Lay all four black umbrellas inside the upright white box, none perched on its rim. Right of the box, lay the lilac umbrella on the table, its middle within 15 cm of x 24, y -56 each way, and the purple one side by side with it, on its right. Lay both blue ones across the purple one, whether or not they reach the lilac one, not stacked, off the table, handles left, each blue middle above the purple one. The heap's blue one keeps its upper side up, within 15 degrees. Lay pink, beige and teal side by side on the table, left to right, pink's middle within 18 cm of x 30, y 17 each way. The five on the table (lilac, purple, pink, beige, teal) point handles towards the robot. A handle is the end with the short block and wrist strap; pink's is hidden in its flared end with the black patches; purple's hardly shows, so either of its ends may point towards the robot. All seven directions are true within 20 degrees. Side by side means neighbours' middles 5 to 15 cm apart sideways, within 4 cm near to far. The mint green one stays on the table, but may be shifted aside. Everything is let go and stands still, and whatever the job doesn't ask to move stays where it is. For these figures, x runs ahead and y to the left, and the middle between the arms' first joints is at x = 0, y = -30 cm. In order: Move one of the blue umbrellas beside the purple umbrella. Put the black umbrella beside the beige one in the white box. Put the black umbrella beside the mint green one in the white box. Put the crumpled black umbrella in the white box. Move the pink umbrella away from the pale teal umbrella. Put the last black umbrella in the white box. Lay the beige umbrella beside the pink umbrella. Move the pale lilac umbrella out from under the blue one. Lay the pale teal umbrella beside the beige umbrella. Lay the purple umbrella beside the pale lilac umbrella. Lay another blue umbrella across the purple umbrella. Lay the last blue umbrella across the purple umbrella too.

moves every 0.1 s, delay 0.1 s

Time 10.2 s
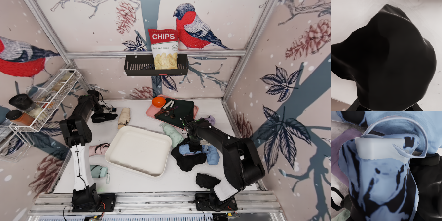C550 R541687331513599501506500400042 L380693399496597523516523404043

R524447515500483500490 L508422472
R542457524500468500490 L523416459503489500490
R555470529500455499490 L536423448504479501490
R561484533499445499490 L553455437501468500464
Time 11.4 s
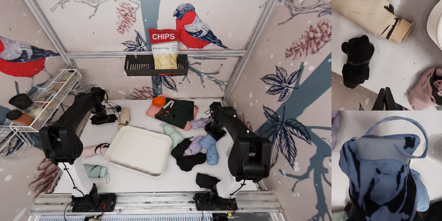C550 R570676343511599500555494417042 L401668372490598518542521411000

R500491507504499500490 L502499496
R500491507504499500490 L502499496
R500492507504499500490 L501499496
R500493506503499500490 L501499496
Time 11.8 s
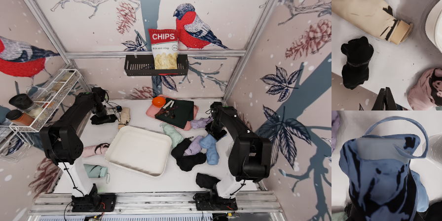C550 R570675343511599501555495417042 L401668372490598517542520411000

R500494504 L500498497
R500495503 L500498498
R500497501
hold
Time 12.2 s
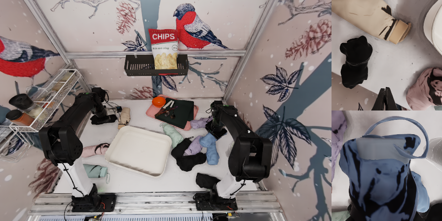C550 R570674345511599503556496417042 L401668371489598517542520412000

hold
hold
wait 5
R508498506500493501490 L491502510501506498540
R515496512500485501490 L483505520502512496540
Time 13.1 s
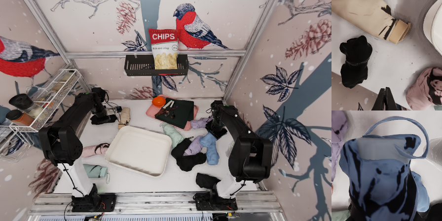C550 R570673345511599503557497418042 L401667371489598517542520411007

R530496525501470501490 L469508537504522493540
R541501533500458501490 L456514551505529490540
R547509539498448501490 L453523552504533489540
R548513542497441501490 L458528546503535488524
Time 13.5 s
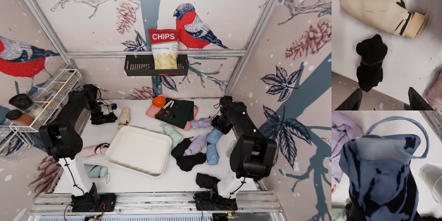C550 R578669351510599510571500430042 L394667379496597523531523408064

R544515542498437501490 L475530526501528490508
R541516540499435502490 L488529512500520492500
R529535529498448503490 L499522498498512494500
R518554521497460503490 L503516500498508495500
